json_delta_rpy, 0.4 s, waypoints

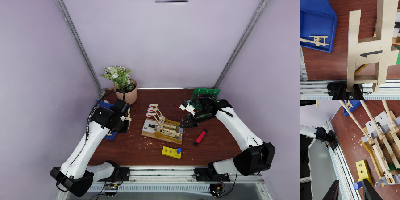R 220 -112 250, -10 81 -58, 69 -36 -63, 34. L 196 241 258, 31 4 -95, -13 -99 -8, 8. Camera -123 67 884, 64 1 -77, 0 -100 -1

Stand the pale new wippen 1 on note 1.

{"right": {"position": {"x": -6.6, "y": 3.2, "z": 2.1}, "rotation": {"roll": 1.0, "pitch": 2.4, "yaw": 0.6}}, "left": {"position": {"x": -5.6, "y": -57.0, "z": 38.2}, "rotation": {"roll": 18.2, "pitch": -2.9, "yaw": -40.6}, "grip": 0.01}}
